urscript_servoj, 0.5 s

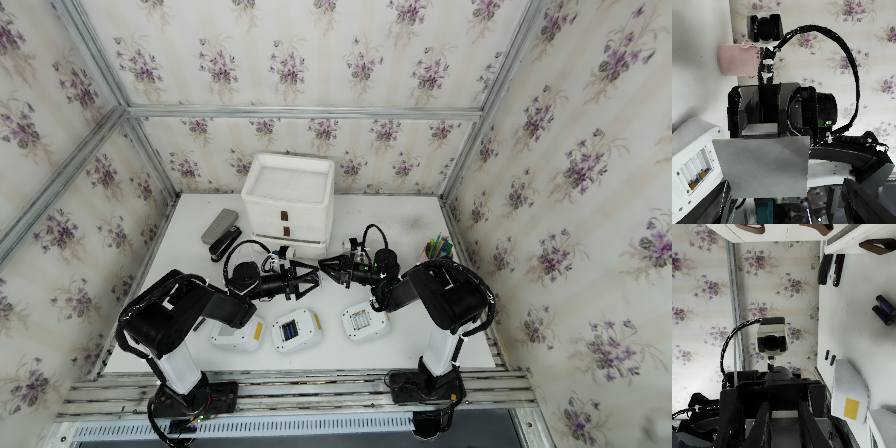R joints 22 105 30 72 -51 90, 299 -29 160, 27 96 -2, -2 -1 -100, 17. L joints -32 101 27 76 49 -91, 256 -7 174, 17 -99 2, -3 1 100, 70. Camera -145 -16 882, 64 -7 -77, -6 -100 3
servoj([0.3839, 1.8341, 0.5228, 1.2557, -0.8911, 1.5731]) # right
rq_move(208) # right
servoj([-0.5669, 1.7616, 0.4768, 1.3351, 0.8506, -1.5872]) # left
rq_move(67) # left

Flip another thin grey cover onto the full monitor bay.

servoj([0.3828, 1.8334, 0.5241, 1.2571, -0.8897, 1.5738]) # right
rq_move(225) # right
servoj([-0.5742, 1.8002, 0.4895, 1.3282, 0.8331, -1.5840]) # left
